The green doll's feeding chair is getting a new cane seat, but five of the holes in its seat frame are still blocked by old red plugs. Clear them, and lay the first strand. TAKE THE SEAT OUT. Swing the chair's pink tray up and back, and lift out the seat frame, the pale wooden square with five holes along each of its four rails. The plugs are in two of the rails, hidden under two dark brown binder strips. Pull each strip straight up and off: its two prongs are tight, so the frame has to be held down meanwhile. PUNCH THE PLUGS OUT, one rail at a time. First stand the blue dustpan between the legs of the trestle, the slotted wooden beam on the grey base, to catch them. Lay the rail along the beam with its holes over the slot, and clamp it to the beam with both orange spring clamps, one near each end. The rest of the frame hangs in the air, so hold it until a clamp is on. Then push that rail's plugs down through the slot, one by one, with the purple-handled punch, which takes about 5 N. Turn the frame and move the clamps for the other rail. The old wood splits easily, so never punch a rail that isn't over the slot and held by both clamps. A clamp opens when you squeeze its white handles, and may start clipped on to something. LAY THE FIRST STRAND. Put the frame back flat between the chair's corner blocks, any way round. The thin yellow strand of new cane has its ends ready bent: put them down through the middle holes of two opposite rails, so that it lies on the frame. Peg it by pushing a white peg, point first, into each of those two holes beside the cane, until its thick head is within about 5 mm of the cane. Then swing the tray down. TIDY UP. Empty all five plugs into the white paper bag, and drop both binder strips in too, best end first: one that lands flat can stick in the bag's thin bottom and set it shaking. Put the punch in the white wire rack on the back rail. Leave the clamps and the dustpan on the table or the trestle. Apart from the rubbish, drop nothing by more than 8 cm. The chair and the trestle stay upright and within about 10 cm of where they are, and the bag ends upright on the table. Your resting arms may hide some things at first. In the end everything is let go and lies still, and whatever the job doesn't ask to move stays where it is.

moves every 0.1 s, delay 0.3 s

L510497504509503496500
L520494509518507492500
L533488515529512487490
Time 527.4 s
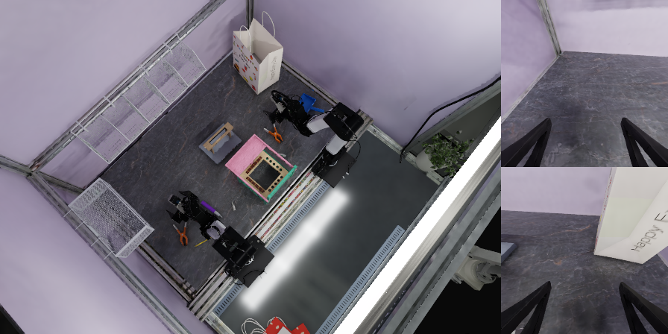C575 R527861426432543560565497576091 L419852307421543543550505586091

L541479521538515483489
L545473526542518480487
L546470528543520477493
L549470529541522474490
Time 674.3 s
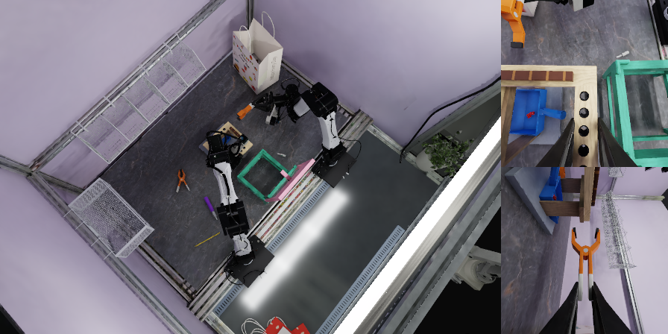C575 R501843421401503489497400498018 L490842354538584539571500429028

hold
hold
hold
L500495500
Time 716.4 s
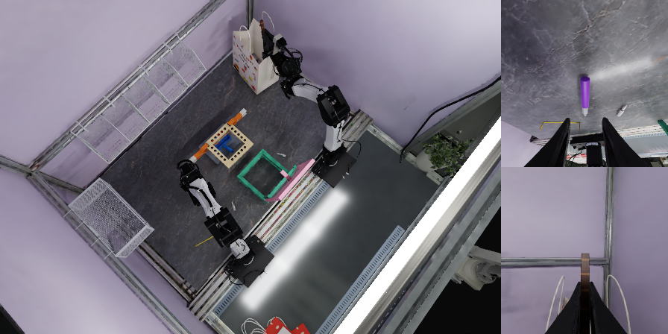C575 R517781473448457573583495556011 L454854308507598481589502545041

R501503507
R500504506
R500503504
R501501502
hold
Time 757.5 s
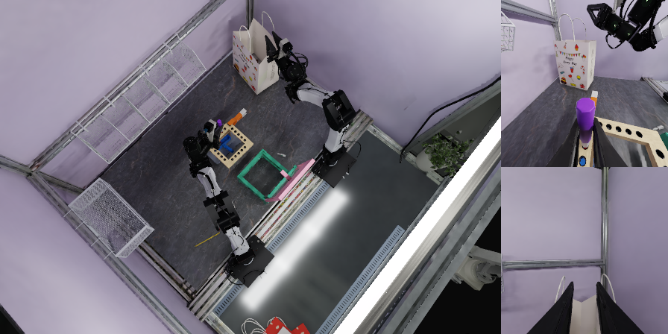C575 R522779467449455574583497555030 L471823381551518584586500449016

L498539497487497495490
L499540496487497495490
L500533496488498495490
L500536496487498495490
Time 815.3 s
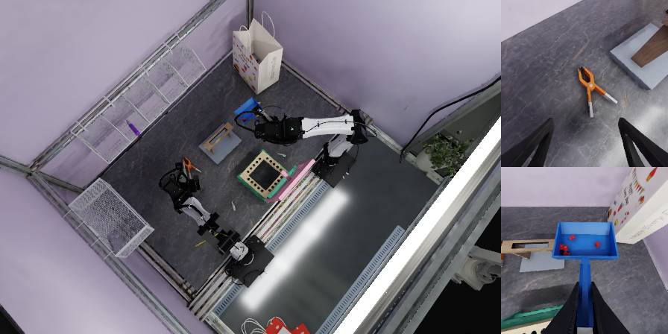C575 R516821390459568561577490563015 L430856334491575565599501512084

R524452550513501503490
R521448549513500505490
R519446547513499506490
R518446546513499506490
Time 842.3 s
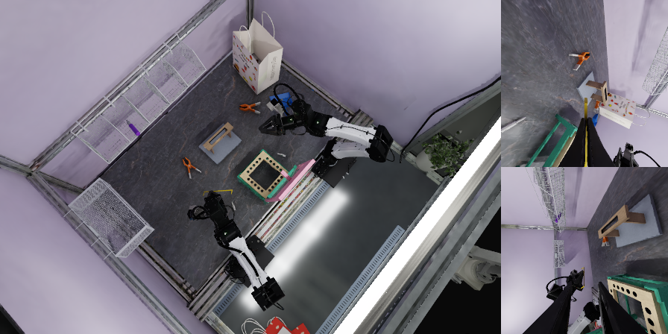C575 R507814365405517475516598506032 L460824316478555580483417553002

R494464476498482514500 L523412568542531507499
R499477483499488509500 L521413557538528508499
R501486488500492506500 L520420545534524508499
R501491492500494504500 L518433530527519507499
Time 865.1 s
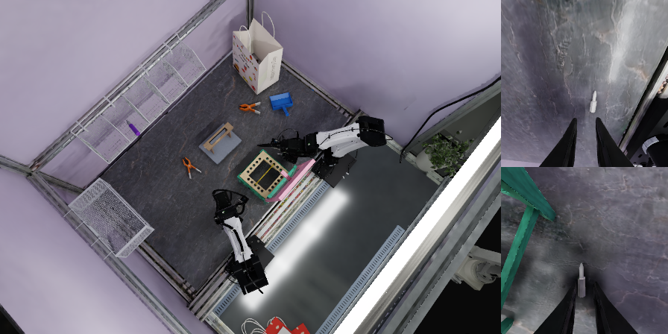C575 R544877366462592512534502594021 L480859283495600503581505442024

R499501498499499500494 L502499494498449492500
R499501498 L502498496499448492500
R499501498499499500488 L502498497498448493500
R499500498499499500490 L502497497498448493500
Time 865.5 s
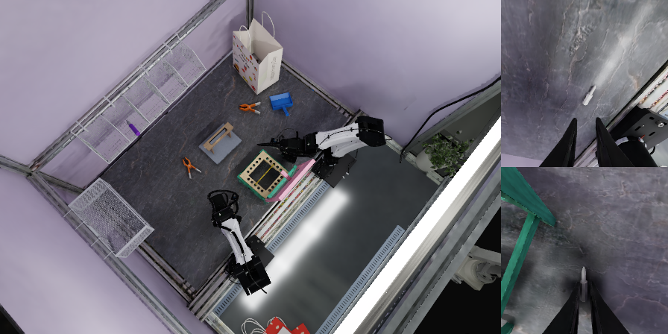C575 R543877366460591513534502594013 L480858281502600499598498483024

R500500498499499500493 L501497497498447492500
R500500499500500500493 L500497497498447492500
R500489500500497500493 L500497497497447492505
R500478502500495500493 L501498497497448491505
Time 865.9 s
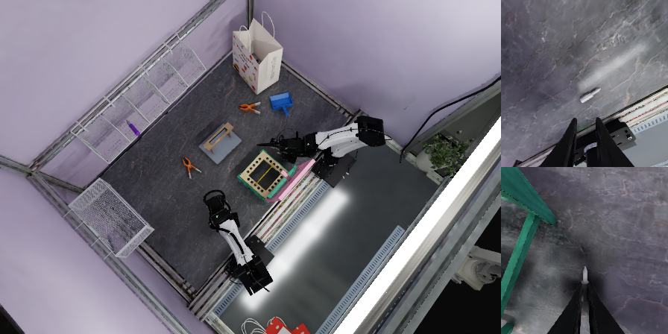C575 R543877366460591512534503594009 L480857281508600501594492532024

R499478508500482500493 L501498497496448491500
R497481513500470501493 L500498497496448491500
R499490516501458499493 L501498497495448490500
R499494512501449499493 L500498496495448489500
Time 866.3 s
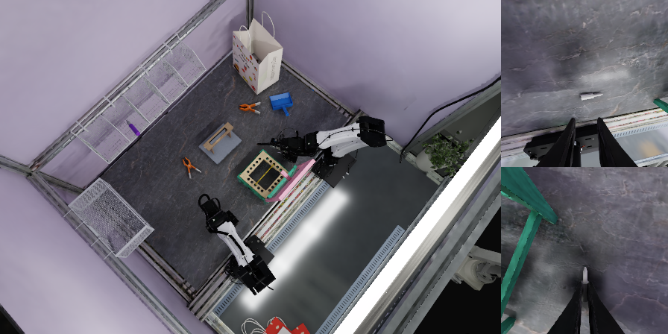C575 R543873368459591509528503596009 L478856282515599506561486578028

R496493509501443500493 L501498496495448489500
R494492507500440502493 L501498496494448489500
R495491507500439503493 L501498496494449488500
R497492506499439503493 L501499496494449487500
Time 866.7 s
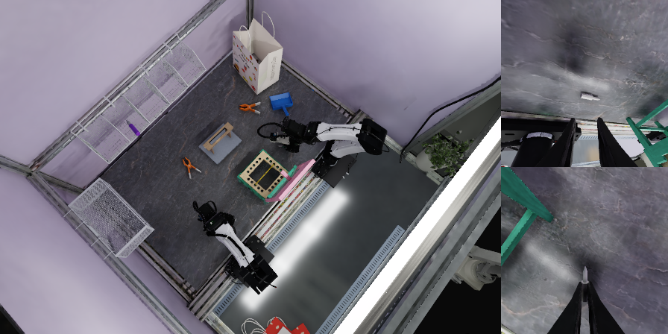C575 R543873377462592496498503600009 L476856282519598511521485597028

R499495503498445504493 L501499495493449487500
R502498500497452503493 L502499495493449486500
R505504493497466502493 L503500495493455487500
R506508490496479501493 L504500495494460487500
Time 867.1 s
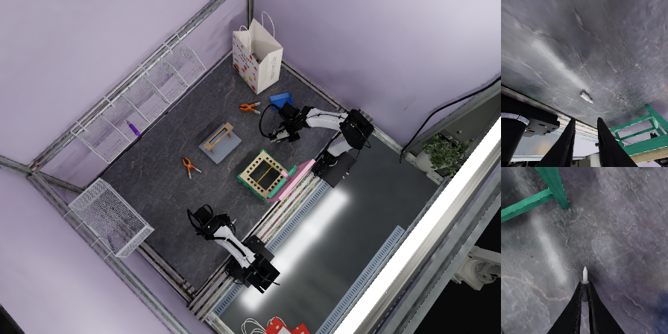C575 R539872385468592479448502585009 L473855282522596518471489595028

R505509489496488501493 L505501495495471490500
R504510490496494500493 L505502495495478492500
R504508491496497500493 L506503495496487494500
R504505491496498499493 L506504494496492495500
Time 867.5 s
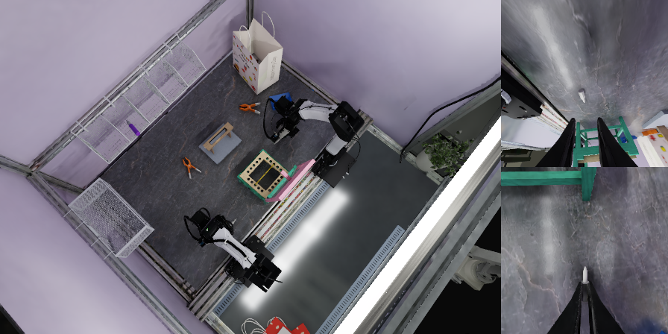C575 R539874386473592471427500568009 L471854281523594524436496576028

R503501491496499499493 L506504494496495496500
R503500491495499499493 L506504494496497497500
R504500491495500499493 L506504494496498497500
R504500491495500499493 L506504494497498497500
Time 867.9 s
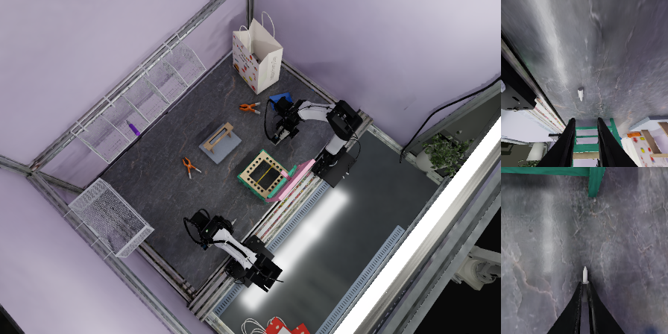C575 R539876386473592471425499567009 L471854281523594525429498570028

R504501492495500498493 L506504494497499497500
R504501493496500498493 L505504495497499498500
R504501495497500498493 L504503496
R502500497 L502502498
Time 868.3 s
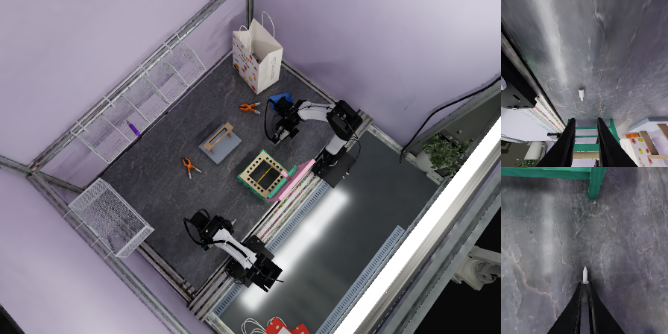C575 R539876385473591470425500566009 L472854280524594525427500569028

R501499498
R501500500
hold
hold
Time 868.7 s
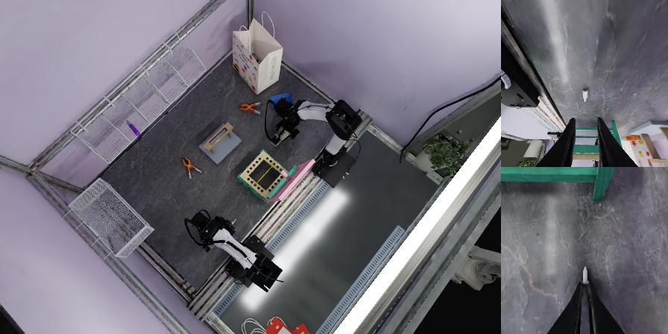C575 R540876384474591467425503566009 L473855280525594524426502568028

hold
R500499501501500500517 L502512503
R500499501501500500517 L505525505
R500499501501500500513 L505532508501501500494
L500532511502500502494
R501486502 L495526514503499503500
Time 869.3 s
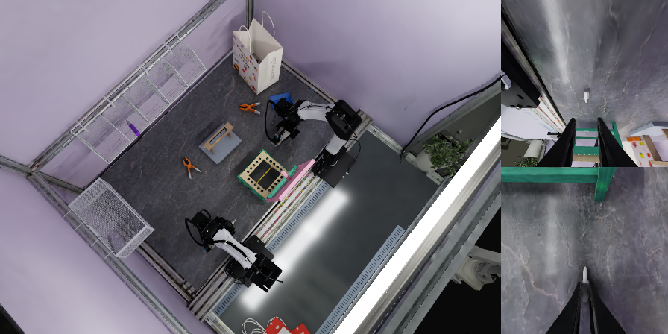C575 R540876383475591467425503566024 L475858279527594522427505568028

R503473504 L493521514504499504500
R503464507499507498500 L491515512504498504500
R502460510498514496500 L491511510504499504500
R504472507494526491500 L493509508503499503495
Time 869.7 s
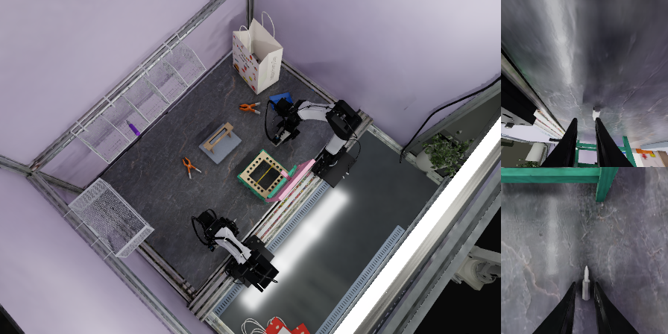C575 R541875383476591466425505566024 L477868280529594520428507569023

R506484503489536486500 L493509508503500503495
R506493502487543483500 L493508507503500503493
R503494505488547482500 L494508507503500503495
R500494507489549482500 L495508506503500503494
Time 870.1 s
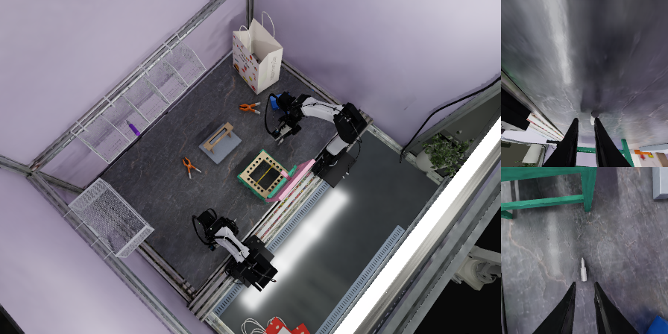C575 R542866385474590467438511578024 L477868280528594521427506568018

R499493509490550482500 L496508505502500502500
R499493510490550483500 L497508504502501502489
R499493510491550483500 L497508503501501502490
R499493510491551483500 L499508502
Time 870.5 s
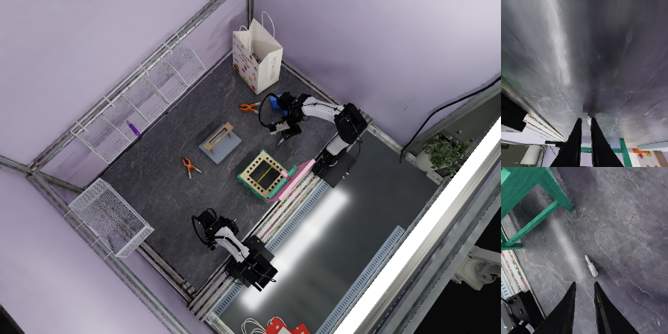C575 R545865383475590465480531593024 L476868281527594522427505568010

R498492511492551483500 L501508500
R498492512492551484500 L501494500
R497492512492551484500 L501481500
R498492511493551485505 L502469504505510501500
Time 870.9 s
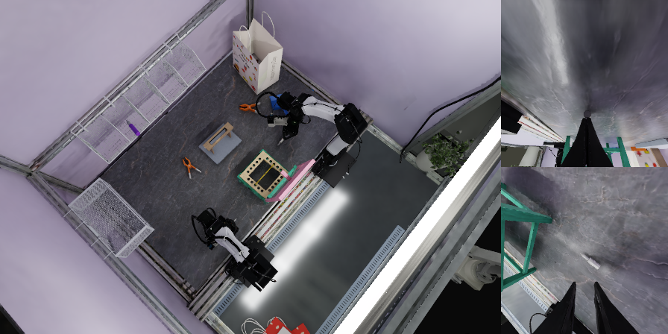C575 R547865381475590465529541586024 L475868282525594524427502568000

R498492512493552485505 L501460509510517503500
R498492512493552485500 L504465514517529505500
R498492512493552485500 L510473516521537506500
R498492513494552485500 L513478518524543507500
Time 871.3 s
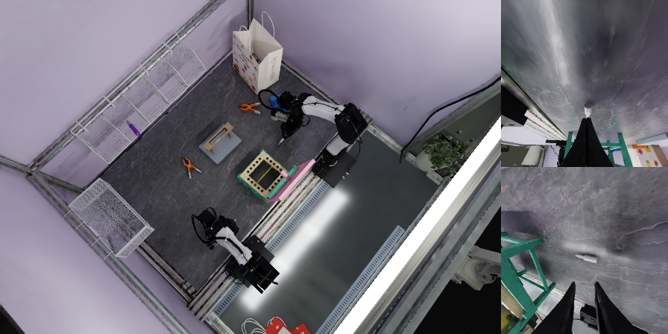C575 R547863380474591467571541558028 L475862283524594525430499572000

R498492513494552485500 L511478521527545509500
R499492514495552485500 L510476524530546512500
R499492514495552485500 L509475526533546514500
R499492514495552485500 L508474527535546516500
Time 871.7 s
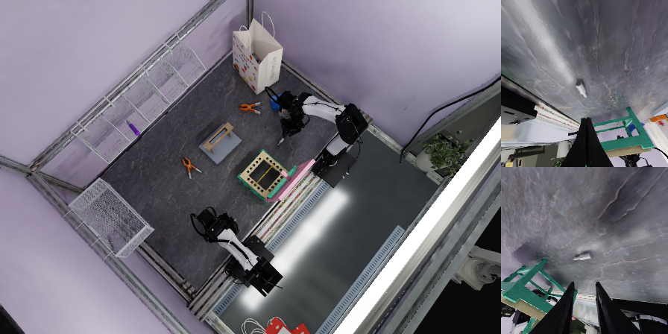C575 R547862379474592470595529508028 L480856286531589532465479591000

R499492514495552485500 L508474528536545517500
R499492513496547487500 L507473528537544519500
R499493513497541489500 L506472529538543520500
R499493512500531492500 L505471530540542522500
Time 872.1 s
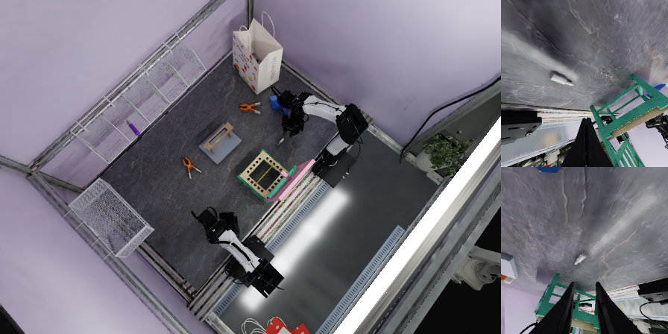C575 R545861379475593473591513461028 L485851290539583541505454588000

R499493512501523494500 L505471531541542523500
R498493511503515496500 L505470531543541524500
R498494511504509498500 L505470531544540525500
R498494510505506499500 L505469531545538525500
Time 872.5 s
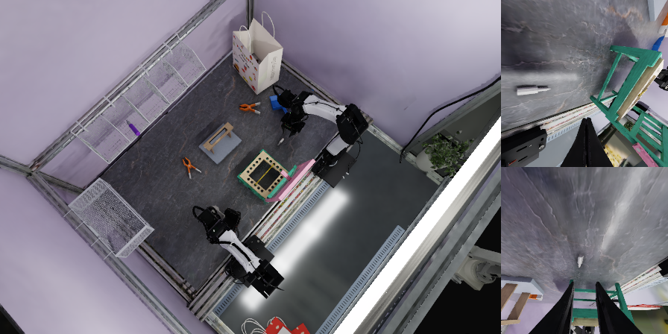C575 R545860380476594474577503436028 L490846294545575549543434562000

R498495510505504499500 L505469531545537526500
R498495510505503499500 L506469530546536526500
R498495509504501500500 L506470530547535526500
R499497506503501500500 L506469529548534527500
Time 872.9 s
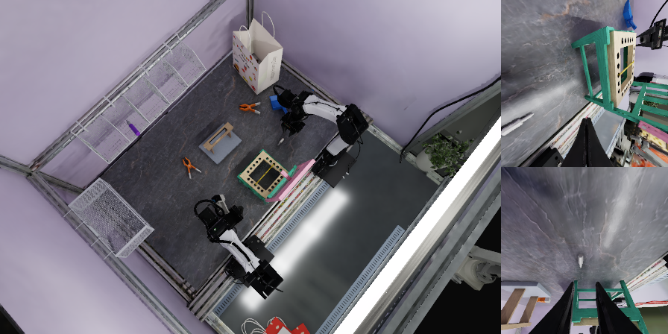C575 R544860380476594475574501433028 L493842297549567556568430524000

R500499503 L506469528549533527500
L507469528550531527500
L507469527550530526500
L507471524547526524500
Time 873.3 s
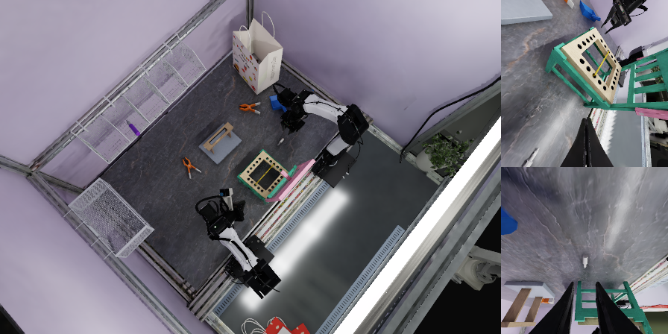C575 R544859383476595479573504431028 L496838302556555562581449472000

L506473521542523521500
L504477516534517516500
L503481513527513511500
L502483509520509507500
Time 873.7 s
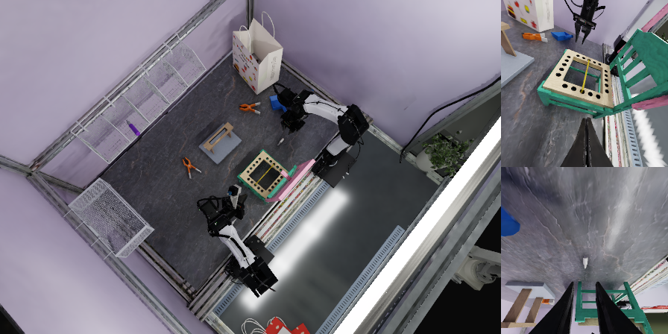C575 R544859383476595480573504431028 L498835306560545566579478443000

L502486507516507504500
L502488505512505503500
L502489505511505502500
L502490505509504501500
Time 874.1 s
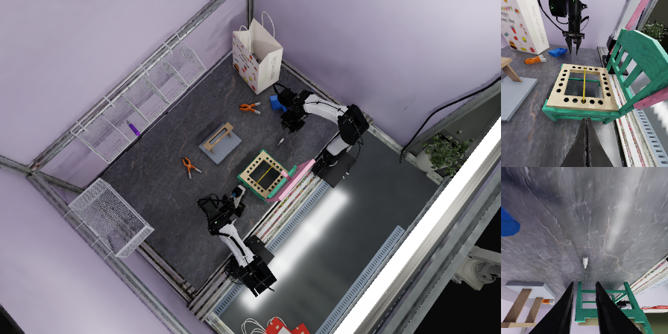C575 R544859383476595480573504431028 L498833308562540567575493435000

L502490504509504501500
L501492504508503501500
L500494502505502500500
L500497501
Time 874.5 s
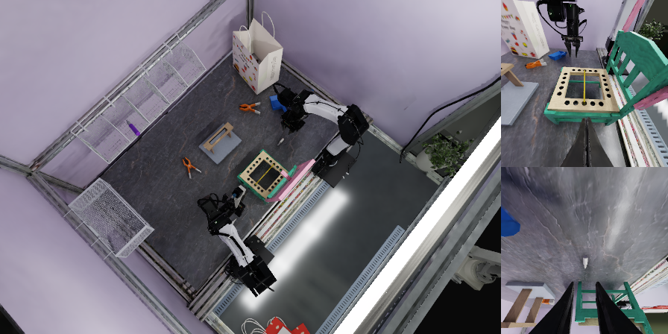C575 R544859383476595480573504431028 L498832308563538568574497433000

hold
hold
hold
hold
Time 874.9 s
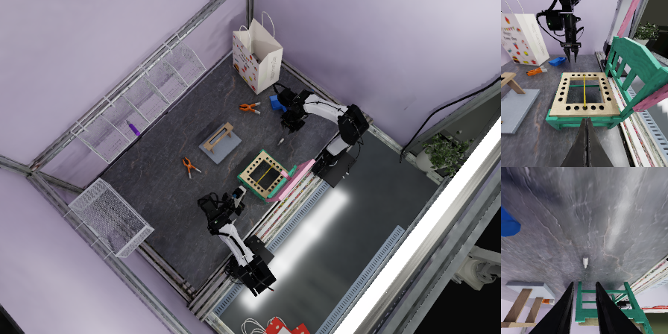C575 R544859383476595480573504431028 L498831309565534568572500431000

R497513495 L496503496491495496514
R494525490500499500500 L493506493483489491506
R493535486500499499494 L490510488473483485505
R492538485499499499494 L487512484466477481500
R491531491 L487515481462474479500
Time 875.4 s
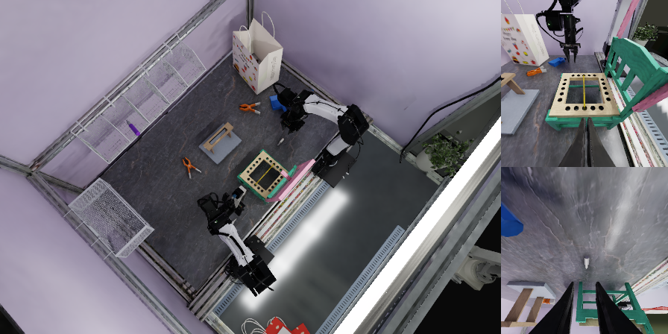C575 R543861383475595481572505431029 L498831308565535568573495432009

R491524496 L487516480460472477500
R493514498 L487516479459470476505
R496508498 L486516479459469476505
R499505497 L486515479460468476505
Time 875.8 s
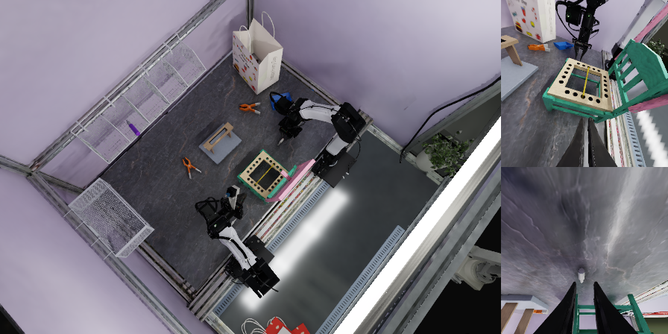C575 R542871379477595479574503432023 L495833304557545569582464455004

R501505496 L486515479460467477500
R502505495 L486515478461465477500
R503505494 L485515477462464477500
R503504495 L485514477463463478505
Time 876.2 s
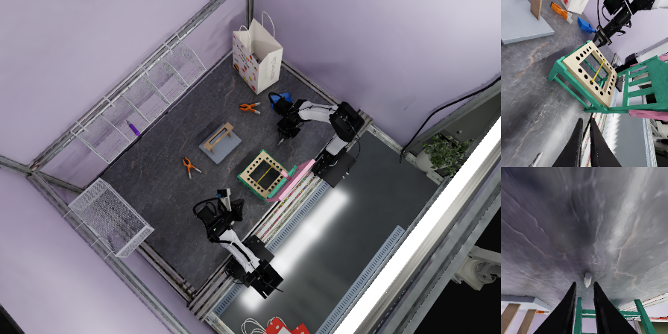C575 R540872380475595481573506432023 L492837301550557565577436497011

R502503496 L485514476463462479505
R501501499 L486514476464461480506
L485514475465460480500
L484514475466459481500
